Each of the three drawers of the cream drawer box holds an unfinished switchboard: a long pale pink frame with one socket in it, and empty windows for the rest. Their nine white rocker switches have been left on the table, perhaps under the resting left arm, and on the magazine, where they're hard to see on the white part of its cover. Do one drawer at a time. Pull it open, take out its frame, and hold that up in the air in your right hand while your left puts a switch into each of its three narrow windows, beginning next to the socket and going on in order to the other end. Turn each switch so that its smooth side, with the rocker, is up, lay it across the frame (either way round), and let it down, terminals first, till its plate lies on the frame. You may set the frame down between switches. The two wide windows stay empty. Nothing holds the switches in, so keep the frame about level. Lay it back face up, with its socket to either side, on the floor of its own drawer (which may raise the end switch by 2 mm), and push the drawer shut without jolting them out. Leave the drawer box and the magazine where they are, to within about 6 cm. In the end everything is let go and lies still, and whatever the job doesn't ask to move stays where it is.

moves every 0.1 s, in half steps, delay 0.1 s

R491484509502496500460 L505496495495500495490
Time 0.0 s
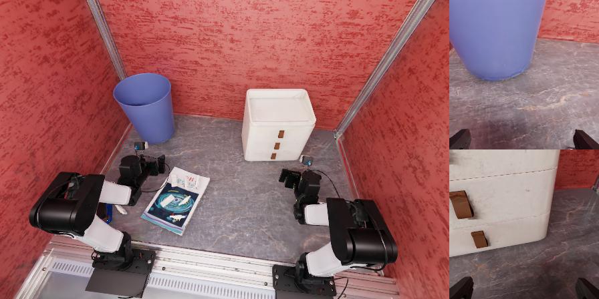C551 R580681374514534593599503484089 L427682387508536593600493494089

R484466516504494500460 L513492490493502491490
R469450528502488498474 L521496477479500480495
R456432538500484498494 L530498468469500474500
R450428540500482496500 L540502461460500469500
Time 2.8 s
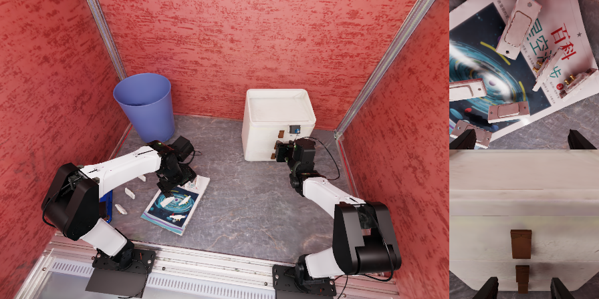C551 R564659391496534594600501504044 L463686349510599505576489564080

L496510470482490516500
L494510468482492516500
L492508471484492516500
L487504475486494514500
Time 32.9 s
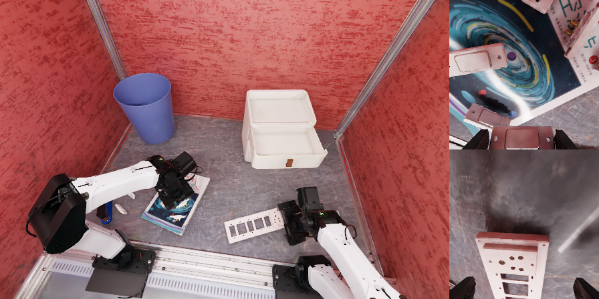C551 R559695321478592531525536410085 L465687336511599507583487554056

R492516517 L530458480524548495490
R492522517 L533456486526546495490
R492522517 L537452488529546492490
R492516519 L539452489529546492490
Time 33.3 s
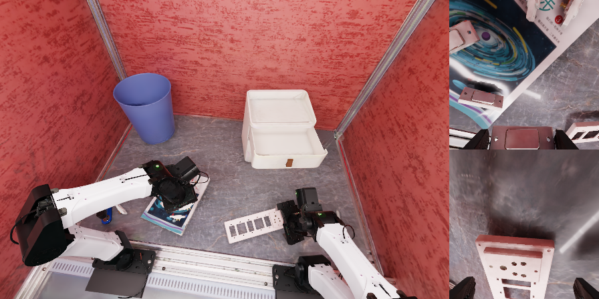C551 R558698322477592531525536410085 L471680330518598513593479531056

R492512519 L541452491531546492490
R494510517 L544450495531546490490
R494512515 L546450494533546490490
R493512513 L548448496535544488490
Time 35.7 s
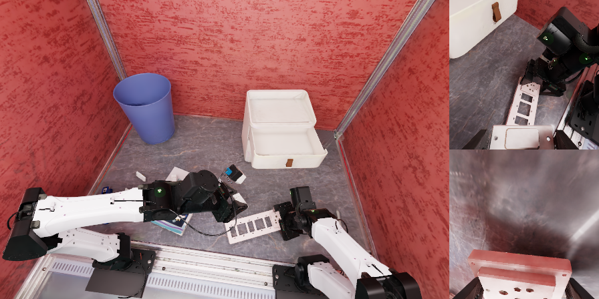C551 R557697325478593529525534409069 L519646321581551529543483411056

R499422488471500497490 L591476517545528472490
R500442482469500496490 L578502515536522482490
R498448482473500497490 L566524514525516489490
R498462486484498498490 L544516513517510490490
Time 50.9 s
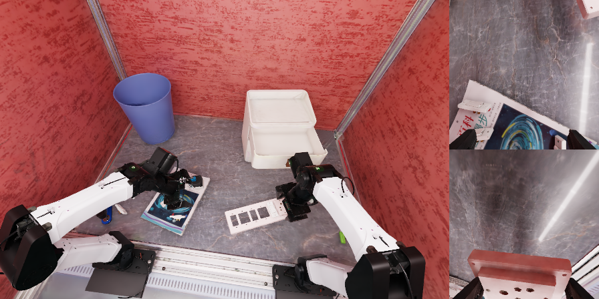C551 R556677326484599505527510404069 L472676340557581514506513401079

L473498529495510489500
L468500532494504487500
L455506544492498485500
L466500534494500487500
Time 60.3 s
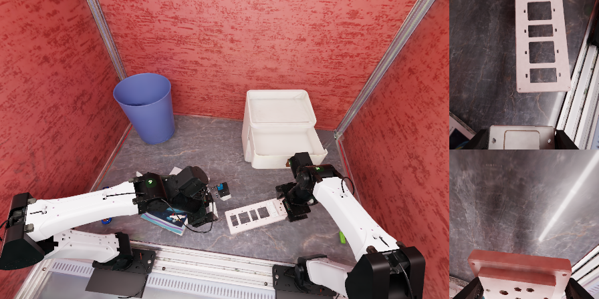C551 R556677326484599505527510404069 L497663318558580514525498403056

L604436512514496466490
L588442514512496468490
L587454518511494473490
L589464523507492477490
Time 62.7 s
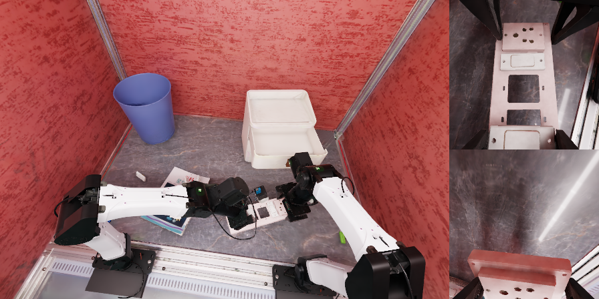C551 R556677326484599505527510404069 L528668320567572517527497404056

L507490505
L502496504
hold
hold
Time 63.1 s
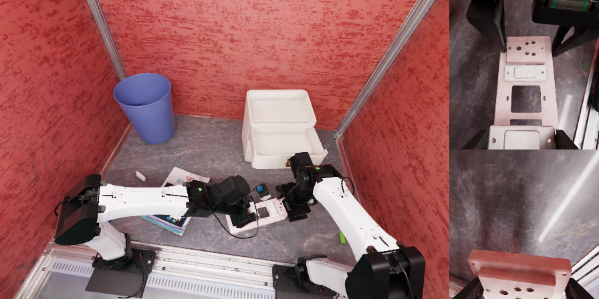C551 R556677326484599505527510404069 L529667321569570518527498404056

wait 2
L500510498
L501518494502500500490
L503526492
L503532490504498500490
L499534490
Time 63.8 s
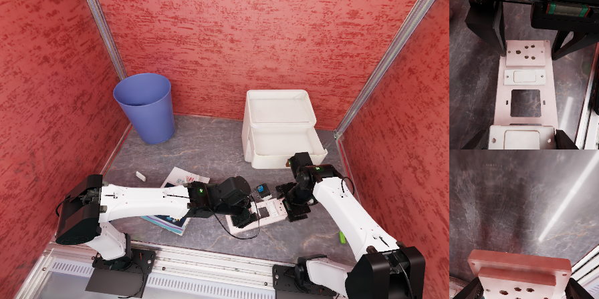C551 R556677326484599505527510404069 L531668321570569519527499404056

L495532493
L494524497
L494522497
L491526495
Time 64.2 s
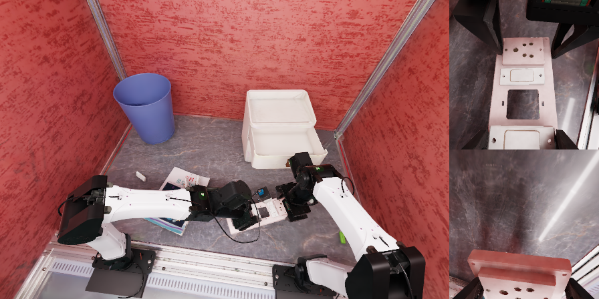C551 R556677326484599505527510404069 L531669320570568521528500404056

L491528495
L491532495
L491532495
L491532495
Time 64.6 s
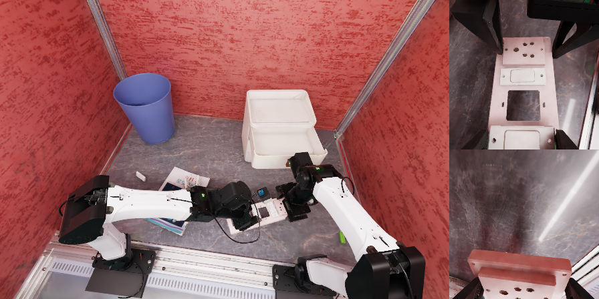C551 R556677326484599505527510404069 L532671321570568521528500404056

L491530495
L491530495
L491528495
L491524495
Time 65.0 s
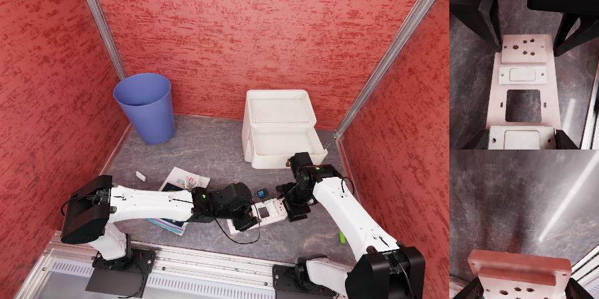C551 R556677326484599505527510404069 L532672321570568521528500404056

L489522493
L489520493
L489520495
L489520493
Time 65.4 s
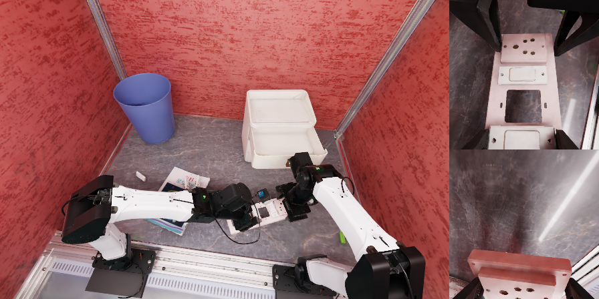C551 R556677326484599505527510404069 L532673321570568521528500404056

L491518495
L494510497
L494510497
L494510497
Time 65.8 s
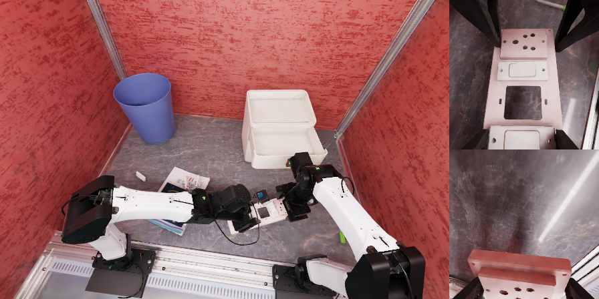C551 R557677326484599506527510404069 L532674320570568521529500404056

L494508497
L494508497
L494508497
L494508497
L494508497
L494508497
L494508497
hold
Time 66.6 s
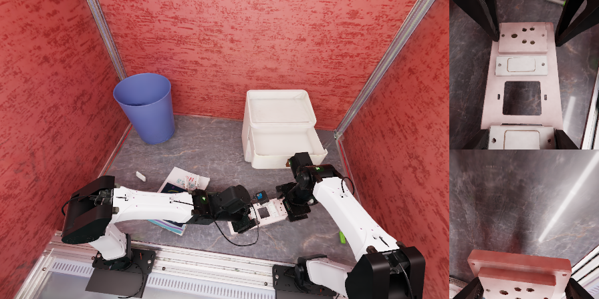C551 R557677326484599506527510404069 L531675320569569520528500404056

hold
L500498500500502500514
L500496500500502500514
L500496500500500500512
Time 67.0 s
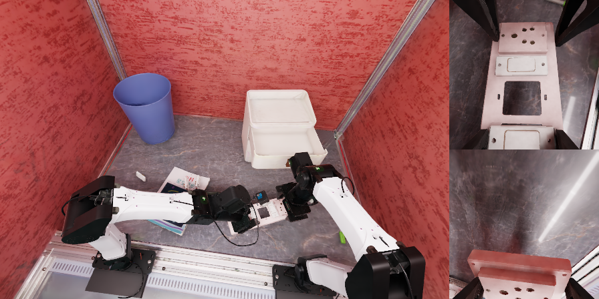C551 R557677326485599506527510404069 L531675320569570520528500404069

L500494502
L500494502
L500494502
L496480498498494500500
L490466497494490501500
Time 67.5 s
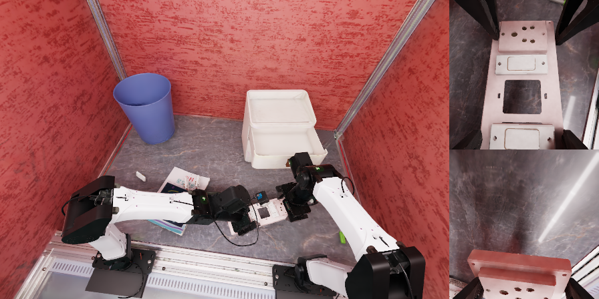C551 R557677326485599506527510404069 L531675320569570520529500404069

L467456494489478505510
L451444492485468508510
L439438493480458504506
L437432496480454500500
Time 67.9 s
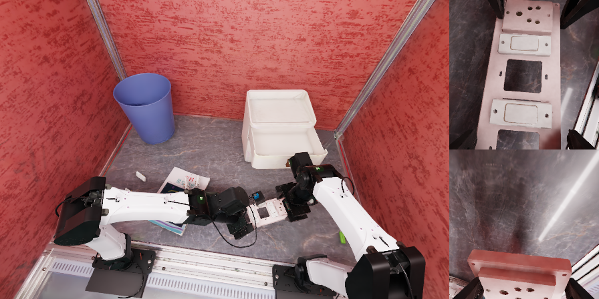C551 R556677326483598505527510404069 L523673317559578521539495408078

L429438498480448500500
L425444499480444500500
L424450501484440500500
L420452504486440500500
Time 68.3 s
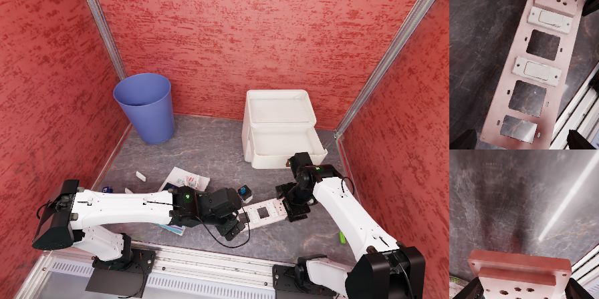C551 R556677326483598505527510404069 L510669315549583526560489420079

L423460509490438501500
L423464513492438501500
L430476521496438502500
L433484526498440502500
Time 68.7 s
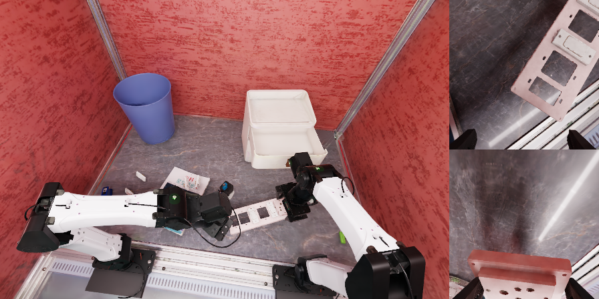C551 R556677326483598505527510404069 L498667314536588532579490440079

L442492535500440502500
L446496539502440502500
L449502542504438502500
L447508547504436502500
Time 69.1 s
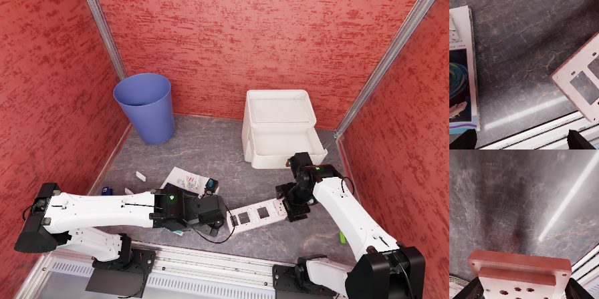C551 R556677326483598505527510404069 L489669317522590537592494462079

L445516549506436503500
L443524547509436505500
L439528546511438507500
L439528546511438509500
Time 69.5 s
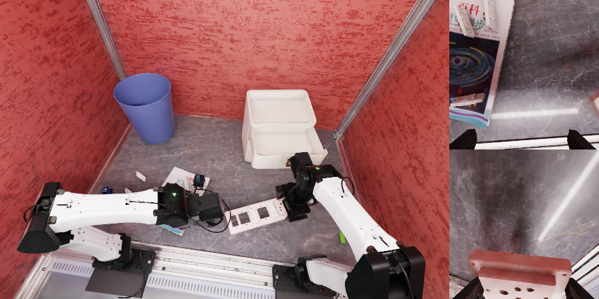C551 R556677326483598505527510404069 L481673322507590542599497490079

L439526548513438508500
L439526548515438508500
L435528546519440508500
L433526546521440510500
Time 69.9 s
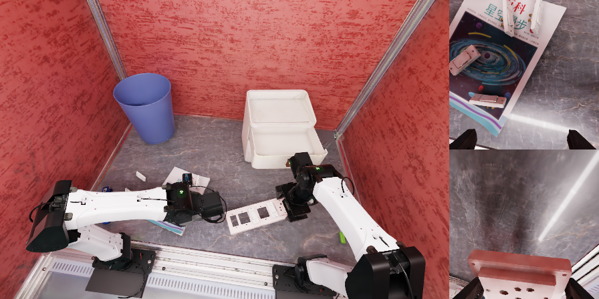C551 R556677326484598505527510404069 L472678327490589544598502518079

L433526546523442509500
L433524546524444511500
L433524544526450511500
L435522544526454513500
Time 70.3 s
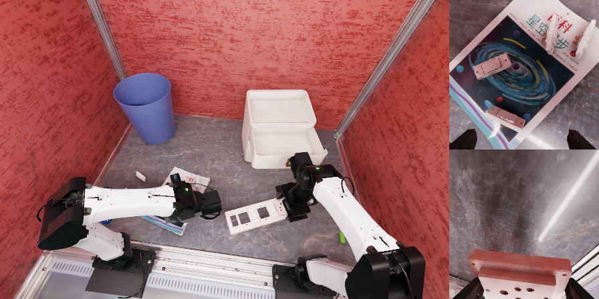C551 R556677326484598505527510404069 L463684332473585545590505544079

L444518539526462511500
L454514538524470511500
L462510533523474507500
L466508532521478506500
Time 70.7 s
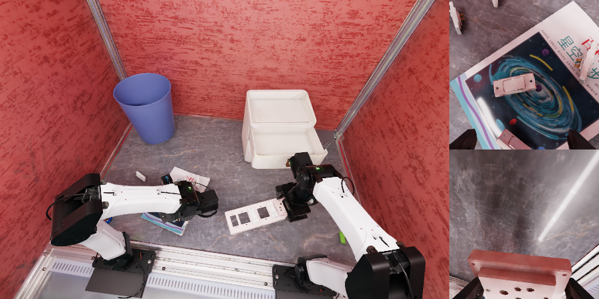C551 R556677326484598505527510404069 L456688335460580546581507558079

L475502525519484504500
L479502525517486504500
L481502522517486504500
L479502523517486506500
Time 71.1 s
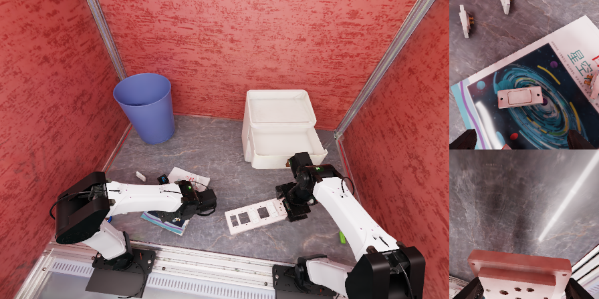C551 R556677326484598505527510404069 L453689337457577546577505564079

L476502521515486506500
L478502521515488506500
L476502521515488506500
L480502519515490506500
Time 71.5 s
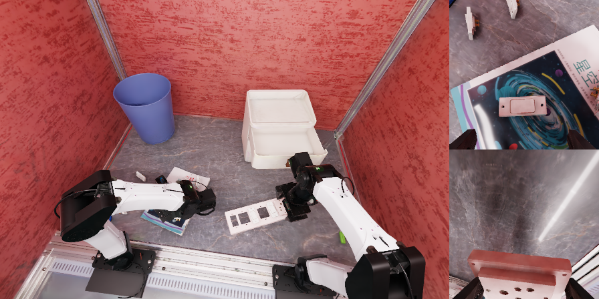C551 R556677326484598505527510404069 L451690339453575547573503568079

L484498516513492505500
L490494515511494505500
L490494513509496505500
L490494513507498505500
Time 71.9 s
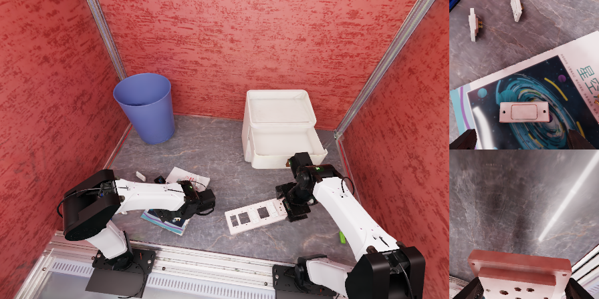C551 R556677326484598505527510404069 L450691339451574547571502570079

L492494513507498505500
L493494511506498503500
L495496507
L498496504
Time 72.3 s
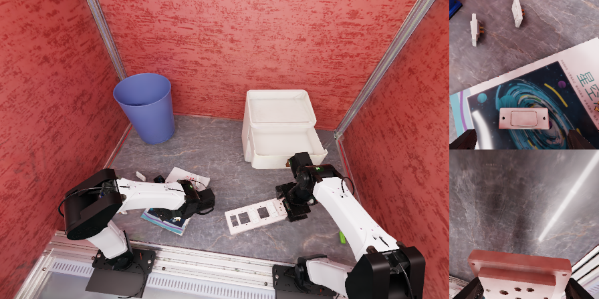C551 R556677326484598505527510404069 L449690340450571549571501571079

hold
hold
hold
hold
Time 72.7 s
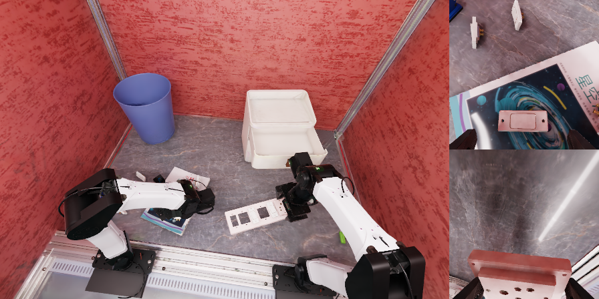C551 R556677326484598505527510404069 L448690341449571549570501571079

L496508502
L493518507
L491524507
L493524507
L497522508
L499518508
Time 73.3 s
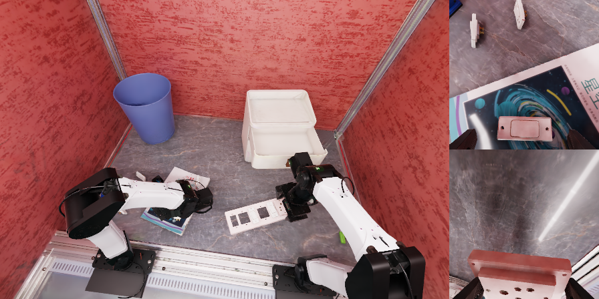C551 R556677326484598505527510404069 L447693342449571548569500572079

L497518506
L497518506
L497518506
L497518506
